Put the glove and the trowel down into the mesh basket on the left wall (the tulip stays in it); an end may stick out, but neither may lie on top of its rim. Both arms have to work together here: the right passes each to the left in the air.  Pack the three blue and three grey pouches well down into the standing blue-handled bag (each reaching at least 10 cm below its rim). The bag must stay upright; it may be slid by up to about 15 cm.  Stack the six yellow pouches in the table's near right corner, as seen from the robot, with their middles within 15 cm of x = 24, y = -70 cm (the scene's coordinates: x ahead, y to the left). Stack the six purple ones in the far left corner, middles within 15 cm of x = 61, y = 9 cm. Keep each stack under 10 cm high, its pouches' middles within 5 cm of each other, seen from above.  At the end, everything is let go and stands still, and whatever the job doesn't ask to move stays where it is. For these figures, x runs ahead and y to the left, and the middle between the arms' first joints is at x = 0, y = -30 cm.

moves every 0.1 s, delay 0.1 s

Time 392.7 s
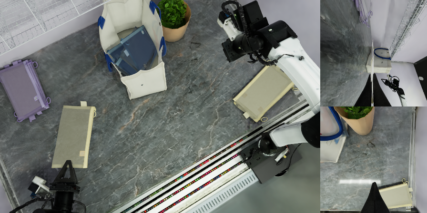C576 R554709357479591535586500550000 L423729263500516599499401516003

R496497509504500502500
R498499505
R500501502
R501502500
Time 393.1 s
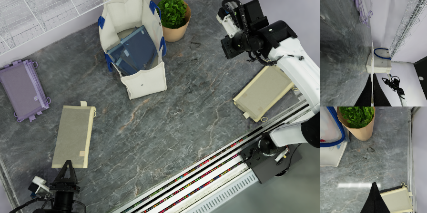C576 R553708360477589540586500550000 L423729263500516599499401516003

R501502499
R501503499
R501503499
R501502499
R501502499
R501502499
R501502499
R501502498
R501502498 L527498501499510493500
R500502498 L555495502498519485500
R500502499 L573490504497525485500
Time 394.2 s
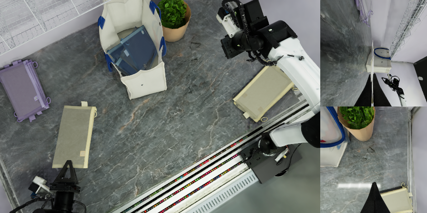C576 R553707360477589540586500551000 L425728263503515599498401516003

R501502499 L582491504497527486500
L579497503494525488500
L575501504492522490500
L569502510492518495500
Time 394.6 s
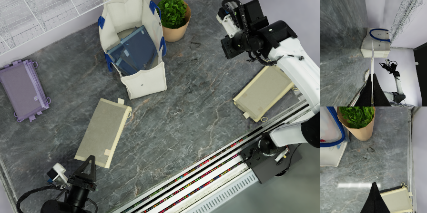C576 R553708360477589539586500551000 L448721267531514594500401514003

L563505515492514498500
L557506522492509500500
L551504528494505503500
L549498535498502504500
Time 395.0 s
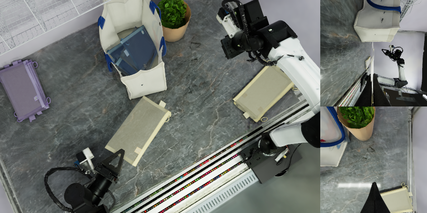C576 R553708360477589539586500551000 L472720271553518583506402518003

L548490541502500505500
L551486543505499504500
L554484542506499503500
L557485539506500501500
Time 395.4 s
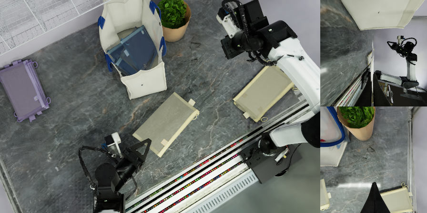C576 R553708360477589539586500551000 L493721281562524575513403521003

L560488536505501500500
L562492533504503498500
L564495531503504498500
L564497531503504497500
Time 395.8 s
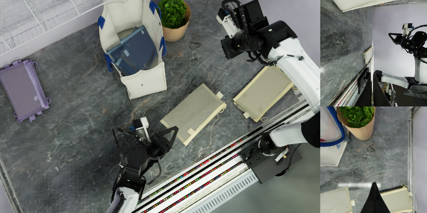C576 R553708360477589539586500551000 L515721291569524569516403518003

L565497530503504496500
L564497532503503496500
L564498534503502495500
L563498535504500495500
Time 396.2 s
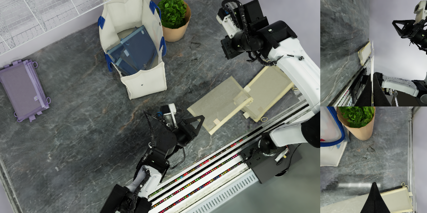C576 R553708360477589539586500551000 L537722301575521563516402515003

L562499536504497494500
L562502532505494494500
L563503530506491493500
L565511521505491493500
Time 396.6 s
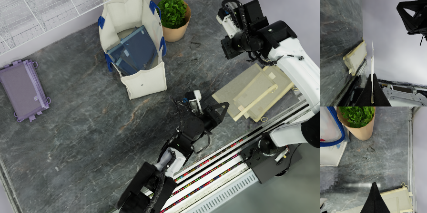C576 R553708360477589539586500551000 L559723312576514563511401509003

L566518514503490494500
L552527507498493499500
L537534504494495504500
L518533505492497507500
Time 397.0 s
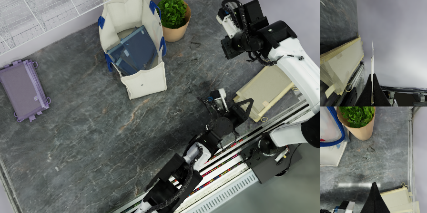C576 R553708360477589539586500551000 L581728315574509566507400506003

L509533506492497507500
L503533504494497505500
L501533502496498503500
L500529500497498502517
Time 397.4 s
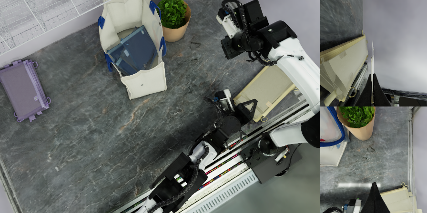C576 R553708360477589539586500551000 L584735317573515567511401510003

L500521500497498502517
L501509500499498500511
L501503501
L497516498491498509500
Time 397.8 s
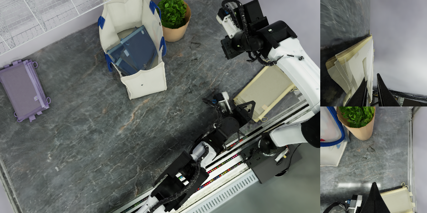C576 R553708360477589539586500551000 L584740316573518566514402512019

L494530495482498519500
L492529493478498523500
L492514493479499523500
L495498496484498518505
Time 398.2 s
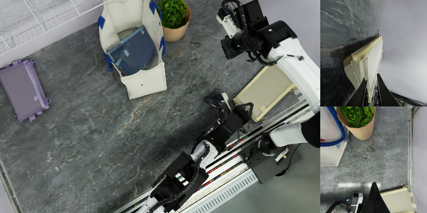C576 R553708360477589539586500551000 L584746316569535563526406524019

L499487499488498514505
L499488499493498509500
L497490499496498506500
L495492497497498504500
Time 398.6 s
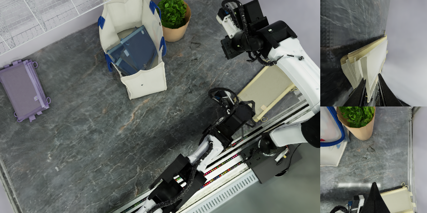C576 R553708360477589539586500551000 L584745317565549559536413533024

L496491498499498503500
L498488499
L498488499
L499488500
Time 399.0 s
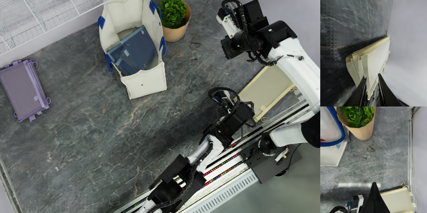C576 R553708360477589539586500551000 L583745316563552558538415535024

L501490500
L502493500
L503496499
L503497499
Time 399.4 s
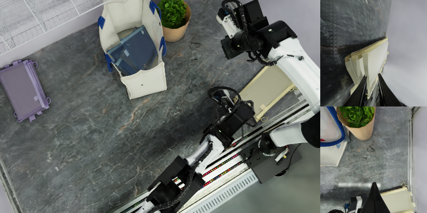C576 R553708360477589539586500551000 L582743317561552559538415536024

L503498499
L502498499
L501498500
hold
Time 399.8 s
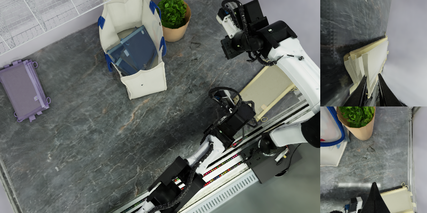C576 R553708360477589539586500551000 L583743316562552559538415535024

hold
L492496492
L484494485501500498500
L476489477500500499500
L474486476499500500500
L472479475
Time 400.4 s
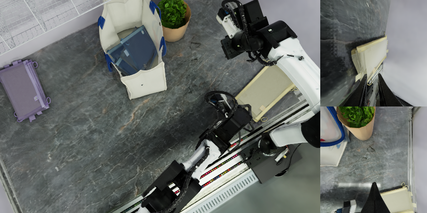C576 R553708360477589539586500551000 L578740311562552559538415535024

L470474472
L465474468498500501500
L463476466497500502500
L462477465497500502500
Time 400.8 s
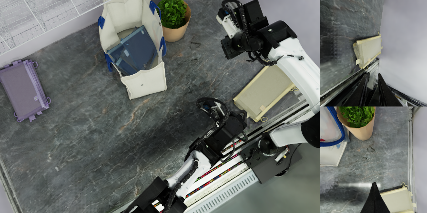C576 R553708360477589539586500551000 L569726303563550560536413534024

L462479465497500502500
L473495476497500503500
L485510487496500504500
L493524495495500505500
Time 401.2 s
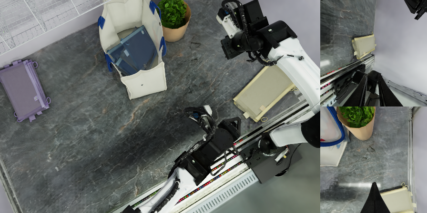C576 R553708360477589539586500551000 L560711294564545562533411530024

L494532496493500506500
L495531496494500506500
L495530496494500505500
L496527497495500505500
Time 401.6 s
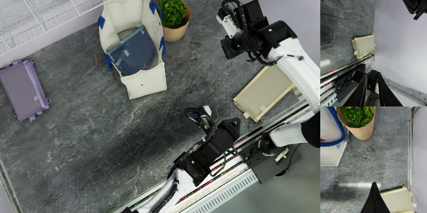C576 R553708360477589539586500551000 L559712293564547561534412531024

L497522499496500503500
L499513500497500502500
L500505500
hold
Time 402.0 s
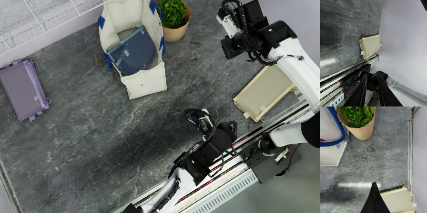C576 R553708360477589539586500551000 L558718292562552559538415535024

L501497501
L501497501
L501497501
L501497501
L501497501
L501497501
L501497501
L501497501
L501497501
R500500500500500500540 L501497501501500499540
R500500500500500500540 L501497501501500499540
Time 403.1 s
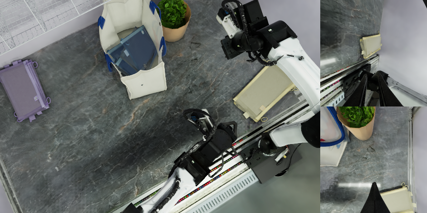C576 R553708360477589539586500551008 L558719292562552558538415536033

R500500500500500500540 L501497501501500499540
R499500500500500500540 L501497501501500499527
R500500500500500500540 L501497501501500499518
R500500500500500500524 L501498501501500499505
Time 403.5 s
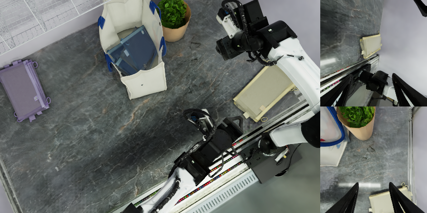C576 R553708360477589539586500551073 L558719292562552558538415536087

R500500500500501500508 L501498501
L501498501
hold
hold
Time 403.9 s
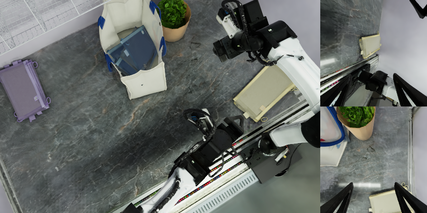C576 R553708360477589539586500551089 L559718292563551559537414535090

hold
hold
hold
hold
hold
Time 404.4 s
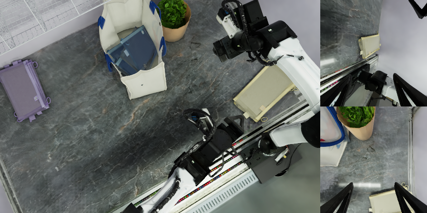C576 R553708360477589539586500550089 L559718292563551559537414535090

hold
hold
hold
hold
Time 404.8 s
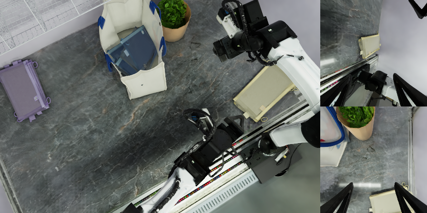C576 R553708360477589539587500550089 L559718292563551559537414535090

hold
hold
hold
hold
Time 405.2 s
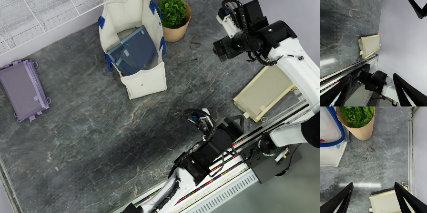C576 R553708360477589539587500550089 L559718292563551559537414535090

hold
hold
hold
hold
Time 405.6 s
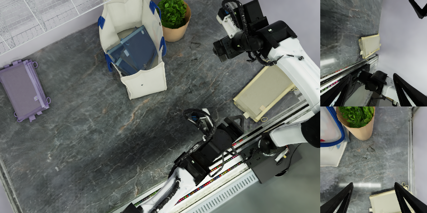C576 R553708360477589539587500550089 L559718292563551559537414535090

done
